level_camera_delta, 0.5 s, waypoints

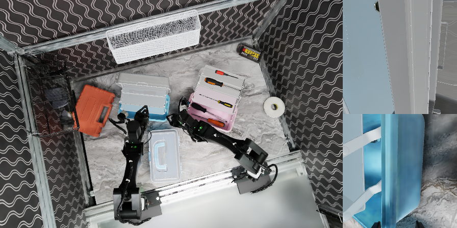R -4 1170 184, -63 70 34, 72 69 -6, 31. L -133 1099 216, 19 44 88, 13 -90 42, 29. Camera 1246, 0 98 17, 100 0 0

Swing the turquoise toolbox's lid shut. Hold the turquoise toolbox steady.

R510477493500500504501 L482517427495494496499
